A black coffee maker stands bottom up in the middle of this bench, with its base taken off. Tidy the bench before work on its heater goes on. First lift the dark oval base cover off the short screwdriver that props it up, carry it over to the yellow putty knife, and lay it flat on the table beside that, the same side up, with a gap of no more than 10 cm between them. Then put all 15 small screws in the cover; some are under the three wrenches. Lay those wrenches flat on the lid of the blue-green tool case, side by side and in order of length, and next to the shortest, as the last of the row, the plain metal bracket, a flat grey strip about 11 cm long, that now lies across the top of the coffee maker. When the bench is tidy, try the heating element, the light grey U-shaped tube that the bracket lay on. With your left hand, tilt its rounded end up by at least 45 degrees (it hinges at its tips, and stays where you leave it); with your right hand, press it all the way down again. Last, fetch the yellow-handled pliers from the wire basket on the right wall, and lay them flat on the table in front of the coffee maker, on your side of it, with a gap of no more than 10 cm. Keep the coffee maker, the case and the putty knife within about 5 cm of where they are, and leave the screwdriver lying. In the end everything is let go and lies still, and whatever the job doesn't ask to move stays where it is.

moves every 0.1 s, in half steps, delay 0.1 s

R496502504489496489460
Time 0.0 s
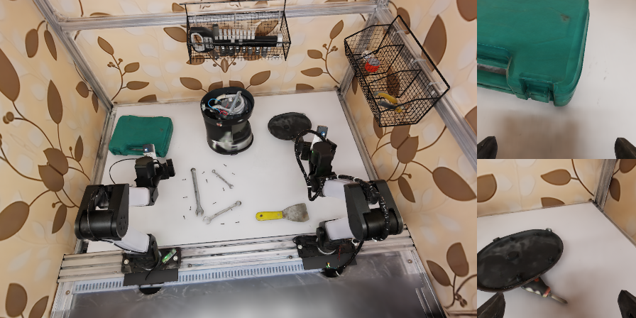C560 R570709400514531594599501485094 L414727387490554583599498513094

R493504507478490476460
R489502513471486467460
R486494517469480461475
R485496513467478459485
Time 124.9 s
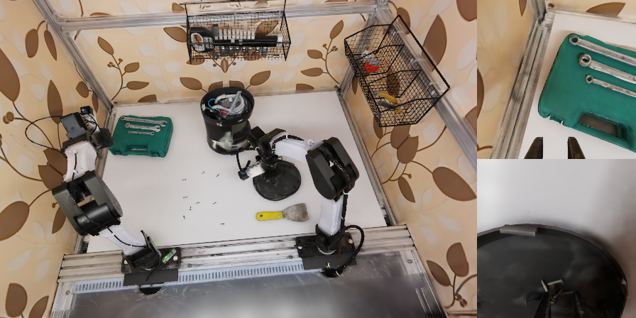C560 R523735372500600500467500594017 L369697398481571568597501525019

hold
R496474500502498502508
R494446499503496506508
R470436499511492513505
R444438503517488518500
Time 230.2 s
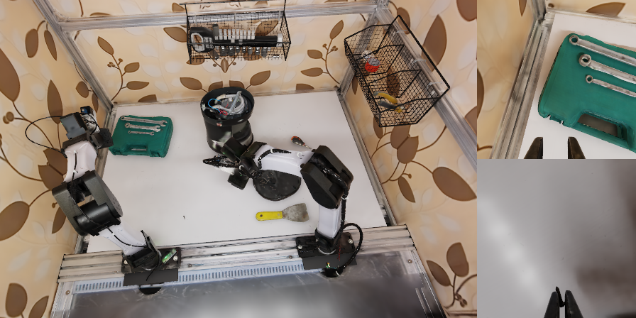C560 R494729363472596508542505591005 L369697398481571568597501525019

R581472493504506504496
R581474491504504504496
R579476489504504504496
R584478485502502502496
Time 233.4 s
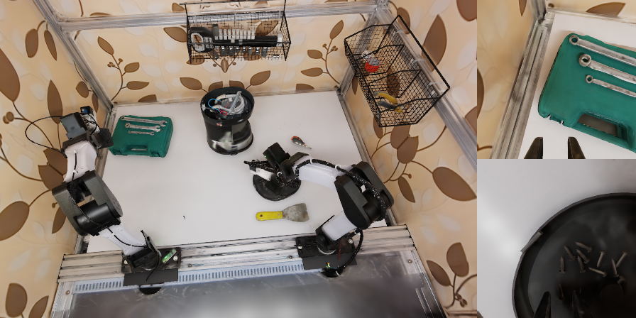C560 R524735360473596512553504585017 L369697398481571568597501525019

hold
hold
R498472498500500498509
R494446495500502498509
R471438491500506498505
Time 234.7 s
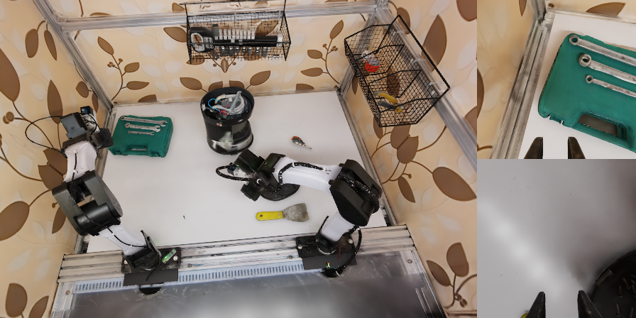C560 R503726351475596510556506583026 L369697398481571568597501525019

R421508489501524494500
R423508487501524494500
R423510487501524494500
R423510485503524492500
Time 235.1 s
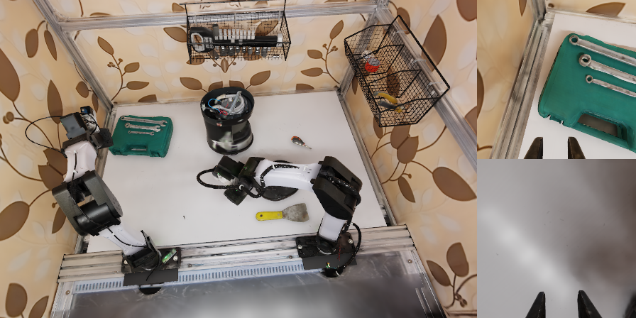C560 R490726348477597511561506579026 L369697398481571568597501525019

R423512485503522492500
R425514483503522492500
R425516485503522492500
R427516486503522490500
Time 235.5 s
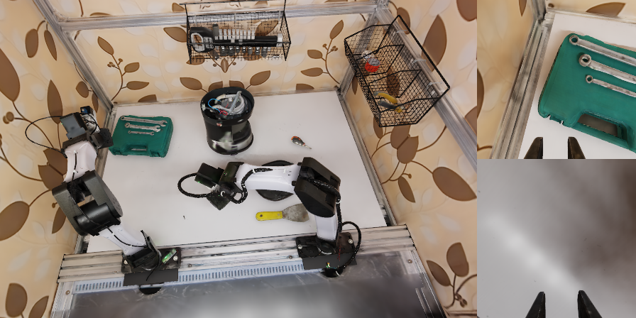C560 R474727343478597512566506575026 L369697398481571568597501525019

R425516483503522490500
R427518482503520490500
R432520480503520490500
R433522482503520488500
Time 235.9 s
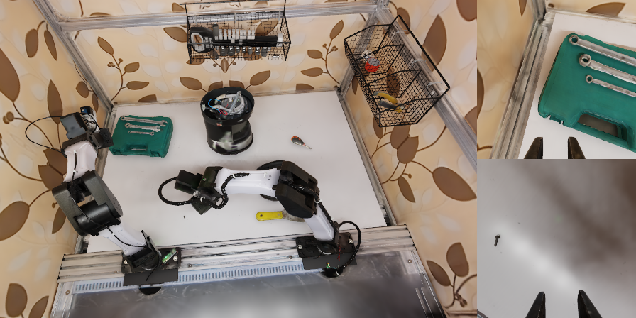C560 R460727339479597512570506571026 L369697398481571568597501525019

R435522482503520488500
R441524483503520488500
R449526481503518486500
R461536485503518486500
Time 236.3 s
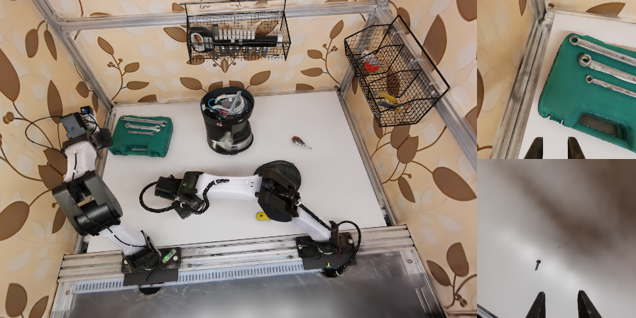C560 R447727336480597513575507566026 L369697398481571568597501525019

R471544489503516486500
R491546493505512486500
R498548498505510486500
R502548502507508489500
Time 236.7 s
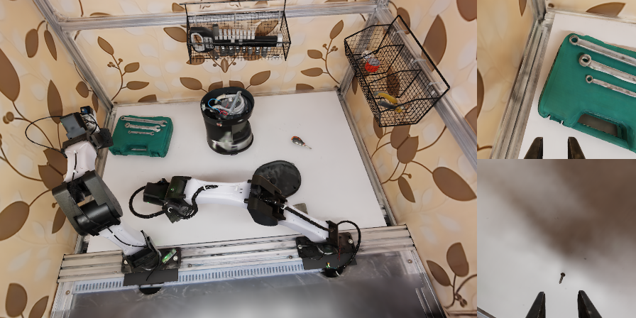C560 R443729334483598512577506563026 L369697398481571568597501525019

R496546504507506493500
R498546504507506493500
R496546504507506495500
R496548504507504495500
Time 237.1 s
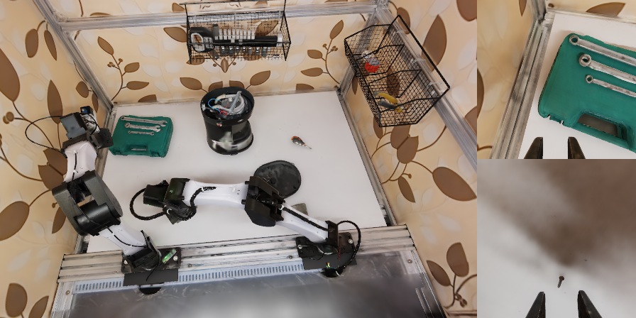C560 R443732334485598512578504562026 L369697398481571568597501525019

R496544504507504495500
R500548502507504495500
R502552502507504493500
R502548502507504493500
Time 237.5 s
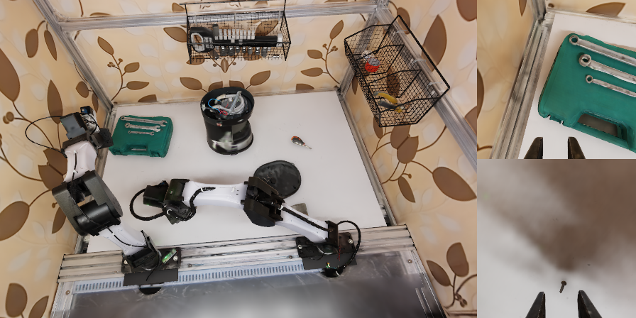C560 R442734334485598512578504562026 L369697398481571568597501525019

R500540504507504495500
R500536502507504495500
R500536502507504495500
R502536502507504495500
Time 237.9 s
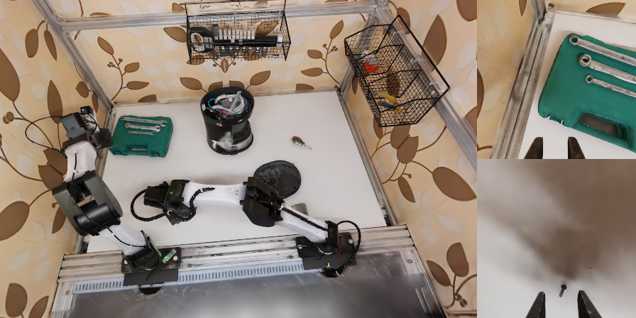C560 R442735334485598512578504562026 L369697398481571568597501525019

R502536502507504495500
R504534502507504495500
R504524502505502494500
R502510502
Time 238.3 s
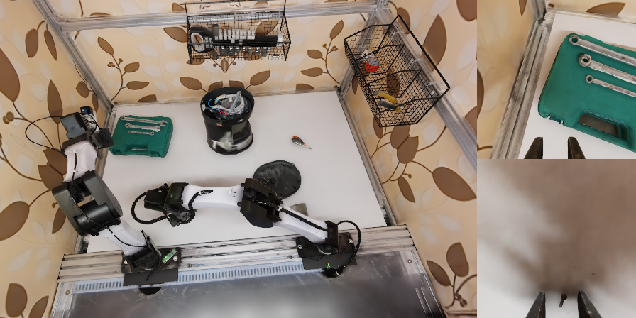C560 R442738334487598515579501561026 L369697398481571568597501525019

hold
hold
hold
hold
R500500502500500500473
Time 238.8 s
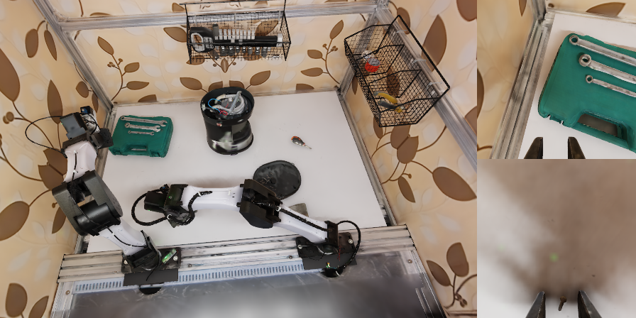C560 R442739334487598516579500561026 L369697398481571568597501525019

R500502502500500500473
R502502502498500498491
R504502500
hold
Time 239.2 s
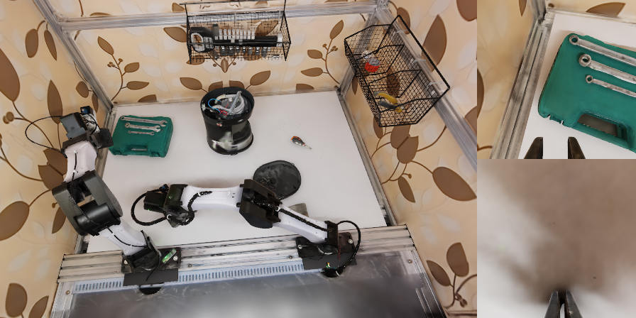C560 R442739334487598516579500561004 L369697398481571568597501525019

R504502498
hold
R502500498
R502502496
R502500496
R502500496
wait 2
R500472498
R502444498
R514422503
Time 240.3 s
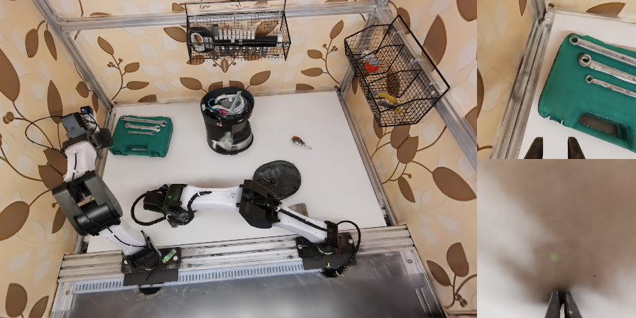C560 R443738334489598515579500561004 L369697398481571568597501525019

R523404508
R551418517
R566416526503500508496
R573420533505500514496
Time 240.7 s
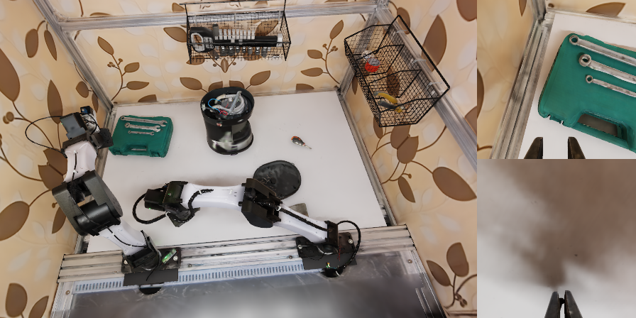C560 R452735334498599513579494561004 L369697398481571568597501525019

R559426537508498523496
R551438537508496525496
R547448534508496523496
R547450534508494523496
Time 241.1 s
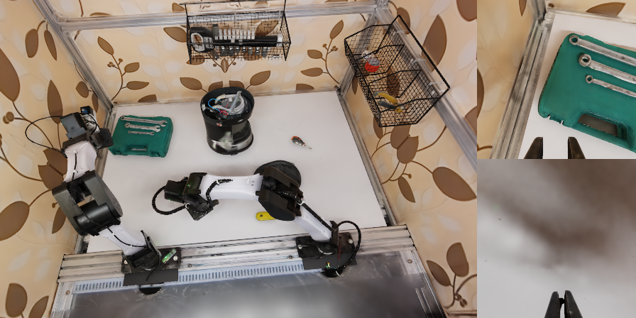C560 R467732338498599512580494560004 L369697398481571568597501525019

R549452534508494523496
R553450535508494523496
R551450537508496523496
R553452537508496521496
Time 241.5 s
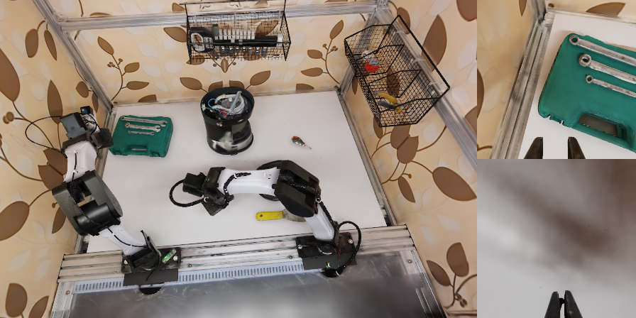C560 R478731341497599512580495560004 L369697398481571568597501525019

R555456535508494521496
R557460533508494519496
R559462533510494519496
R559462533511494517496
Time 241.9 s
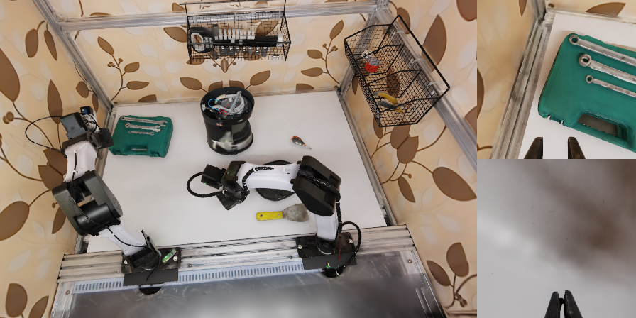C560 R493730346495599511581497559004 L369697398481571568597501525019

R559464533511492517496
R561466536511492517496
R563468536511492517497
R563470534511492515496
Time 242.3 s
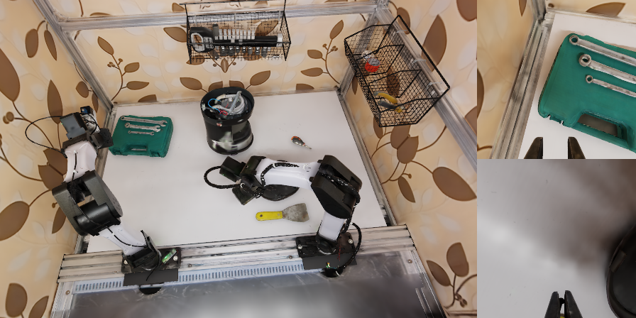C560 R507730350494599511581498558004 L369697398481571568597501525019

R563470534511492515496
R563472532511490513497
R565474532511490513496
R538474523511490511497
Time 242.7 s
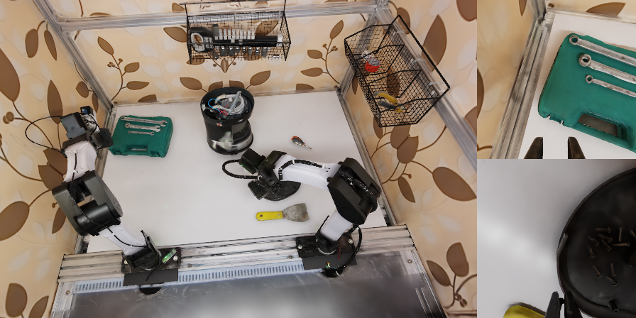C560 R520729354493599511582499558004 L369697398481571568597501525019

R532482523511490511497
R528488521511490511497
R534494519511492511497
R522488520513492511497
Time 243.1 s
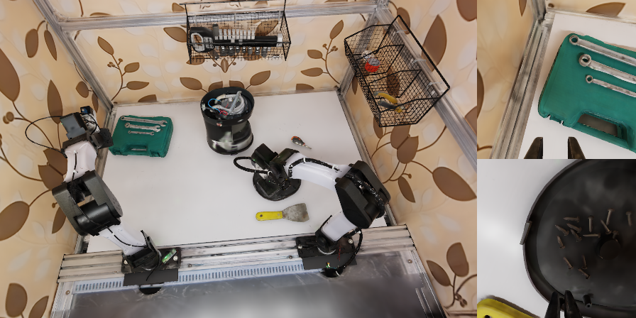C560 R526730356493599510581500559004 L369697398481571568597501525019

R502492518515492511497
R491496515515492511497
R491502515513494511497
R491502515513494511497
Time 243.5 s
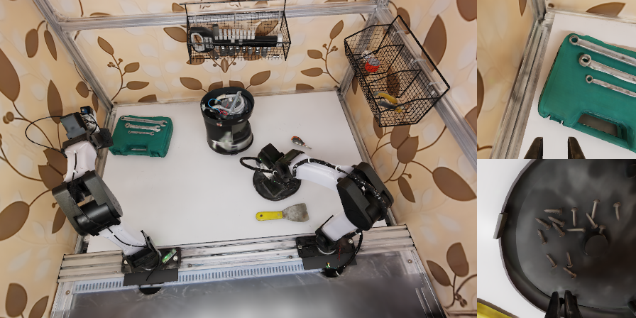C560 R530732357493599511580500560004 L369697398481571568597501525019

R490502517513496511497
R491502515511496509497
R493504515511498509497
R493504515511498509497
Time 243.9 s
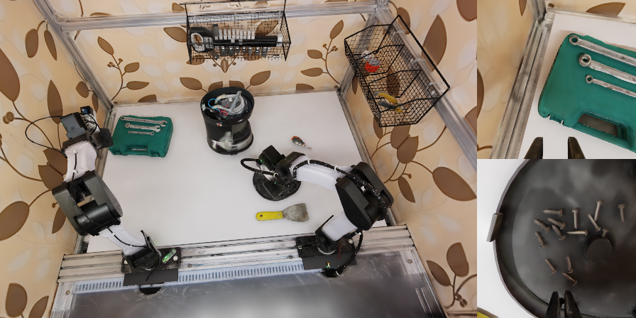C560 R530735357491599512580500561004 L369697398481571568597501525019

R493502513509498509515
R491496513509498507515
R489490513509498507511
R491488513509498507500
